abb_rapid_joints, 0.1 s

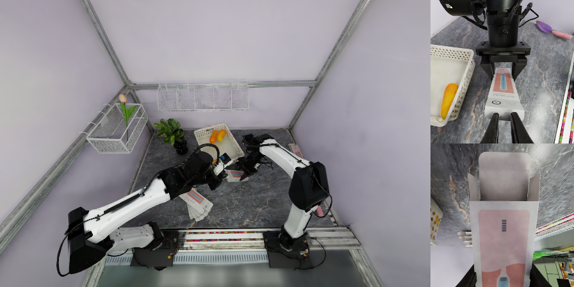R joints 23 109 91 -78 -31 80, 275 -97 134, -28 46 -84, -87 -50 2, 47. L joints -51 74 64 -28 6 5, 227 -12 244, 39 -69 -61, -87 -50 1, 12. Camera -47 22 791, 64 1 -77, 1 -100 0
T_ROB_R: MoveAbsJ [22.5,109.2,90.5,-78.4,-31.4,80.1], vmax, fine, tool0;
T_ROB_R: g_MoveTo 47.4;
T_ROB_L: MoveAbsJ [-51.5,73.9,63.8,-27.6,5.8,5.3], vmax, fine, tool0;
T_ROB_L: g_MoveTo 11.6;

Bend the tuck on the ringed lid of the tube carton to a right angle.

T_ROB_R: MoveAbsJ [22.5,109.1,90.4,-78.4,-32.0,80.1], vmax, fine, tool0;
T_ROB_R: g_MoveTo 36.4;
T_ROB_L: MoveAbsJ [-51.1,74.4,63.5,-27.3,6.1,5.2], vmax, fine, tool0;
T_ROB_L: g_MoveTo 10.8;
